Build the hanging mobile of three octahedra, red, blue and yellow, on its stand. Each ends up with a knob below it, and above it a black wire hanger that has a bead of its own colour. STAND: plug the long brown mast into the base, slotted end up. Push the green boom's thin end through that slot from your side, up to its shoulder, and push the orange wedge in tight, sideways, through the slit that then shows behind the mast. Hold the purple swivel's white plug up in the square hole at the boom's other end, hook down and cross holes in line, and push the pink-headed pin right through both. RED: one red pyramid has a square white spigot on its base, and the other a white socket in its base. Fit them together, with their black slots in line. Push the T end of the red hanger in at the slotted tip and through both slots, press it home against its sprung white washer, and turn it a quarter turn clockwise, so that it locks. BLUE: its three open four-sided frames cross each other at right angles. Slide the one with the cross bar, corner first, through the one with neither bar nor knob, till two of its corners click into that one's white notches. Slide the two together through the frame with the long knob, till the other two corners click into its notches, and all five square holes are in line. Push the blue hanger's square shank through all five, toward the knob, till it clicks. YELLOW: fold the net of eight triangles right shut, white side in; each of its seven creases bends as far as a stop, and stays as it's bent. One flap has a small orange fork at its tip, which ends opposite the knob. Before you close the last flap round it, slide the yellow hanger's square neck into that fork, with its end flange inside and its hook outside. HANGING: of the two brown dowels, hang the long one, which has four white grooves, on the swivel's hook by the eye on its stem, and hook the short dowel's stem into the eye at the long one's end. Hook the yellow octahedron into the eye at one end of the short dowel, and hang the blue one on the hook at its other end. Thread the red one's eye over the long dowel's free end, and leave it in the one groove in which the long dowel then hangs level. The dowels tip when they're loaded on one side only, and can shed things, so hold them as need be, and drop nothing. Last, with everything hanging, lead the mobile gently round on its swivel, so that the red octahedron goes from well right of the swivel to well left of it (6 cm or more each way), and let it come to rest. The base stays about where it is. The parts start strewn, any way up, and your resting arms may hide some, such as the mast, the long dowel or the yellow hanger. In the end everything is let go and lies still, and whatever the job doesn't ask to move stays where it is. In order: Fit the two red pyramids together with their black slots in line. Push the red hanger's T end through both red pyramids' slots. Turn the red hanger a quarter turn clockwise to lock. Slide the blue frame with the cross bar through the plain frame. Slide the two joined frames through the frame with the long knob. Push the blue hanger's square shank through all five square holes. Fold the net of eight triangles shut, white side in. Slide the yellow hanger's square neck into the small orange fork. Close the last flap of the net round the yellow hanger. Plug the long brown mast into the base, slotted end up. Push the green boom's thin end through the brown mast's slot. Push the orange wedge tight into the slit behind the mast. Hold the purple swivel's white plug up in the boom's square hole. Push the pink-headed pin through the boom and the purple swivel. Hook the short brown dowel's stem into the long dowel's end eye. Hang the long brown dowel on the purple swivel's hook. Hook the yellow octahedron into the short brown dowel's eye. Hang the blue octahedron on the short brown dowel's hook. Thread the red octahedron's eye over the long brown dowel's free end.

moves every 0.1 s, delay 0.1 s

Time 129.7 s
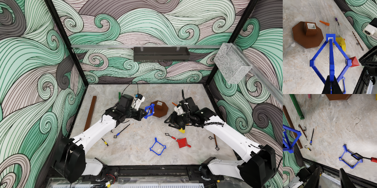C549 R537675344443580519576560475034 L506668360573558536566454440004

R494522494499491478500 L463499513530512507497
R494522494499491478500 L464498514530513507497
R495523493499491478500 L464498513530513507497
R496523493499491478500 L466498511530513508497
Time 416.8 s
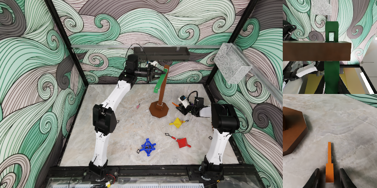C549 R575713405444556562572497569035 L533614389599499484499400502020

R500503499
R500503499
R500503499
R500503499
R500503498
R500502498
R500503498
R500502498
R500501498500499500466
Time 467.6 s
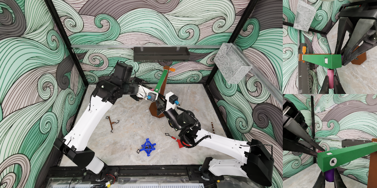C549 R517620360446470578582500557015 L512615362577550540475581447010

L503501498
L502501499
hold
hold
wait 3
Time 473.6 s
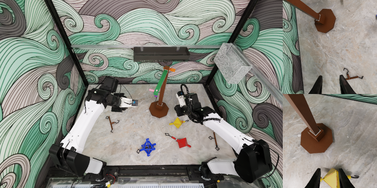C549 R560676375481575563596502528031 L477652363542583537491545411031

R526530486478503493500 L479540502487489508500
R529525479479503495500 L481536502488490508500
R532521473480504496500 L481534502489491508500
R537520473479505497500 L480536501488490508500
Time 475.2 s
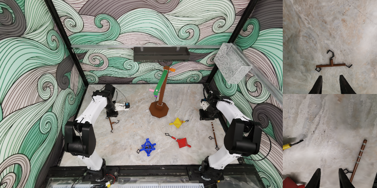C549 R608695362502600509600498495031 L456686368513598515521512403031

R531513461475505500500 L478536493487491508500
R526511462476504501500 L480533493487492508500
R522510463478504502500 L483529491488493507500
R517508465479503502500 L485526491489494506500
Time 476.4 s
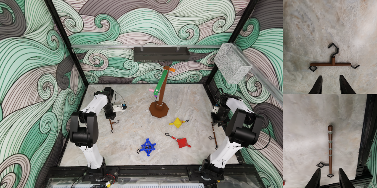C549 R629700354506599485598491482031 L448698370504600505534503406031

R499503473485501504500 L492515489491498505500
R496502474486500504500 L493512489492498504500
R494501475487500505500 L494509489493499504500
R493500476488500505500 L494509489494499503500
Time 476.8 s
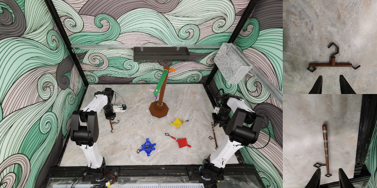C549 R631701353507598482598490481031 L447700370503600503535501406031

R493500477488500505500 L494509489494499503500
R492501476488499505500 L495508489494499503500
R492501478489499505500 L496507490494500502500
R493500482491500504500 L498505491495500501500
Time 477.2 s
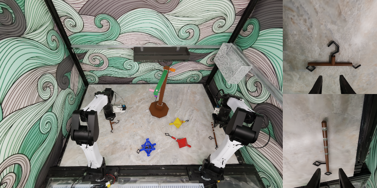C549 R630701351505597478598491482031 L446701370501600500535500406031

R494499486493500503500 L499503494
R496499490495500502500 L500501496
R497499494 L500501498
R499499497
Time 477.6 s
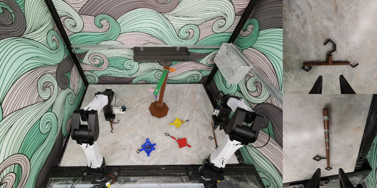C549 R629701348503596472598492482031 L446702368500600497535497407031

hold
hold
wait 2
R499512499 L502511501
R499521497501500501500 L503520501500501500500
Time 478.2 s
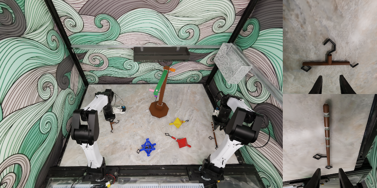C549 R629701347502596471598492482031 L446702367500600497536497407031

R498525495 L504523502
R499524497 L504522505502502500500
R500521500503500501500 L503517507504502500500
R500519501503500501500 L503514508504502500500
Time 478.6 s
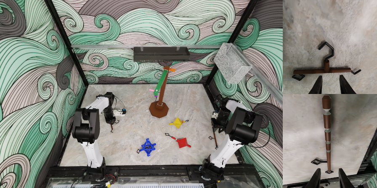C549 R628707345502595470598493482031 L446709366500600494536495407031

R499517501 L503512508503502500500
R498515501 L503510508503502500500
R498512502 L503508506503502500500
R498512501 L503507505
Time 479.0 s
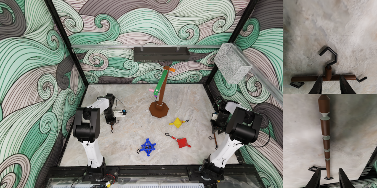C549 R629711344502596471598493482031 L446712367500600496536496407031

R498512500 L503508505
R497514498 L503509504
R497511499 L503508504
R497508500 L502506502
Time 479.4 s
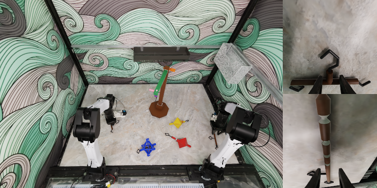C549 R629713344502596472598493482031 L446714367501600497535497407031

R497506501 L502504502
R497505500 L502502503
R497505500 L502501504
R497504499 L502501504
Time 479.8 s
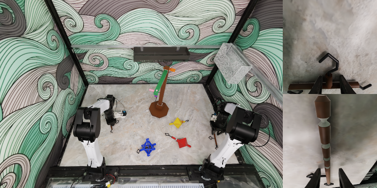C549 R629714344502596472598493482031 L446715367500600497535497407031

R497504500 L502501504
R498503500 L502501504
R498503500 L502501503
R498503499 L502501503
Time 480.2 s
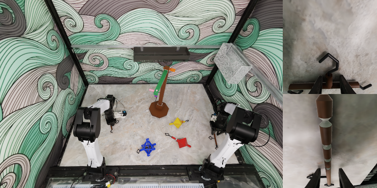C549 R629714344502596472598493482031 L446715367500600497534497406031

R499502499 L502501503
R498502499 L502501503
R498502499 L502501503
R498502499 L502501503
R498502499 L502501503
R498502499 L502501503
R498502499 L502501503
R498502499 L502501502
R498502499 L502501502
R498502499 L502501502
R498502499 L502501502
R498502499 L502501502
R498502499 L502501502
R498501499500500501469 L502501502500500499468
R498501499500500501469 L501501502500500499468
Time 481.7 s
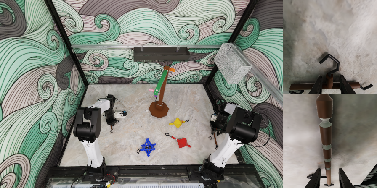C549 R628714344501596473598494482022 L446715368499600498534499406022

R501500500500500499488 L501501497498499499487
R502500500500500499494 L501498495498499499491
R502500500500500499494 L501498495498499499491
R502500500500500499494 L501498495498499499491
R502500500 L501498495
L501498495
L501498495
R502500500 L501498495
R502500500 L501498495
L501498495
L501498496
L501498497
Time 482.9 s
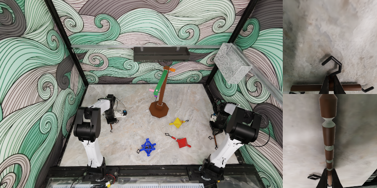C549 R628714344500596473598495482008 L446715369500600499534499406010

R502500500 L500498498
L499498499
L499498499
L499498499
L499498499
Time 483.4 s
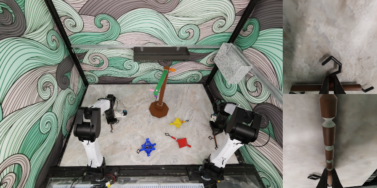C549 R628714344500596473598495482008 L447715368501600498534498406010

L499498500
L498498502
L498499503
L498499503
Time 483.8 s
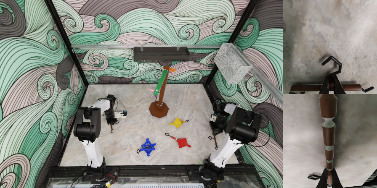C549 R628714344500596473598495482008 L447715367501600497534497406010

R501500499500500499524 L499499503
R501500499500500499524 L499499503
R500500500500500500518 L498499502
R494501502 L498499501
R493501502 L498499501
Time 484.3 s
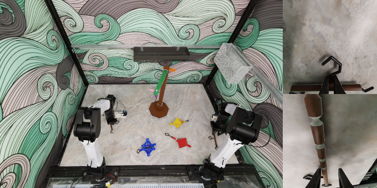C549 R630714343503596472598492482030 L447715367501600497534497406010

R494501502 L499499501
R495501501 L499499501
R495501501 L499499501
R495501501
R495501501
R495501501
R495501501
R495501501
R495501501
R495501501
R495501501
R496501501
R495501501
R495501501
R496488504 L500487500
R497475508500500500500 L500475499
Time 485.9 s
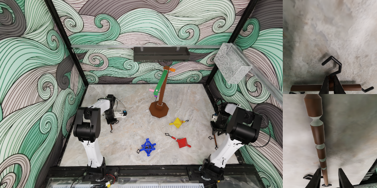C549 R630714343502596473598492482030 L447715367500600498534498406010

R497461510500499500500 L502466502502498498491
R501450512 L504463505504497496491
R502459506 L511473509507494492491
R502470499 L518483511508491487491
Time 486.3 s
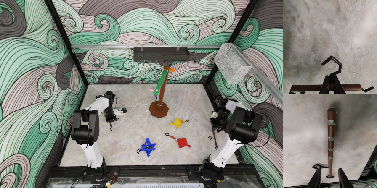C549 R628707347499596473598496483030 L447706368501600502535501406010

R503479496 L524489515511489482491
R505482499501501496500 L527491518513488479491
R506483502502501496500 L529490519514489477491
R507483503503501495500 L529486523515489476491
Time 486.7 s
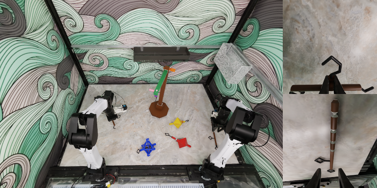C549 R627705346498595470598497483030 L452703371514598512544505410010

R507485503503500495500 L529481525516490475491
R505489502502500496500 L529478525516491474491
R504495500 L530474524517492474491
R503500500 L530471523517494473491
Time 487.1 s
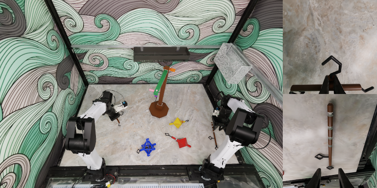C549 R628701347500596474598495482030 L459699374531591526554506416010

R502502500 L530467521517495472491
R501502500 L530463520517497471491
L529459517517499471491
L529456514517501471491
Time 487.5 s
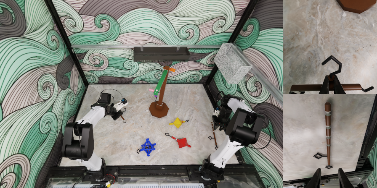C549 R628700346501596473598494482030 L466693377548579539561503420010

R500502501 L528453509517503471491
R500502501 L527451505516504471491
L526449500516507471491
L525446496517509471491
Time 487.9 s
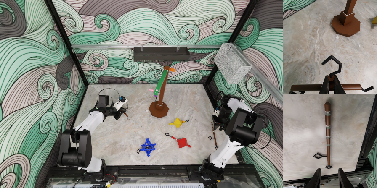C549 R628700346501596473598494482030 L473683377564560548561497421010

L524446489517512472491
L523445483517514473491
L521446477516516475491
L519447472516518477491
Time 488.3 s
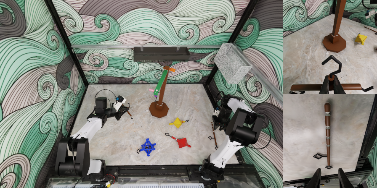C549 R628700347502596473598493482030 L478672372579537548555491417010

L514458478513515483491
L512462474513516485491
L511465468512518486491
L509471470511516488491
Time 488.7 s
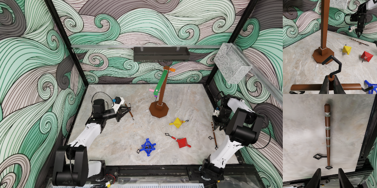C549 R628701347501596473598494482030 L482663364589519540543490410010

L508473469511516490491
L506477471511516492491
L505481471510515494491
L503483474509513495491
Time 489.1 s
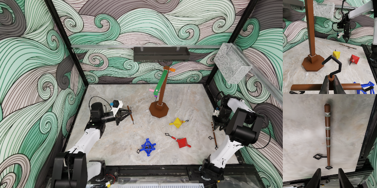C549 R628701347501596473598494482030 L485657355595508529530492405010

L503486478508511496491
L502489482507510497491
L501491486506508497491
L500493488506507498491
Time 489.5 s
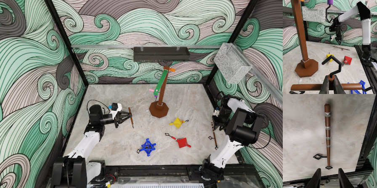C549 R628701347501596473598494482030 L485654349598503521521496402010

L500494488505507498491
L500493489506506499491
L500494489505506499491
L500495492505505499491
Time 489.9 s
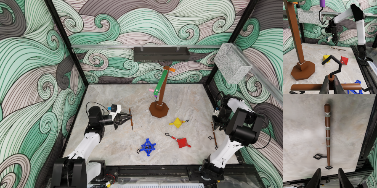C549 R628701347501596473598494482030 L486653346599501516517497401010

L500496495504504499491
L499497498503503500491
L499498499503502500491
hold
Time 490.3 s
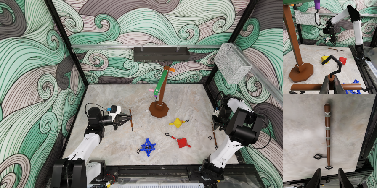C549 R628701347501596473598494482030 L486653344599500514514498401010

L499498500
hold
hold
hold
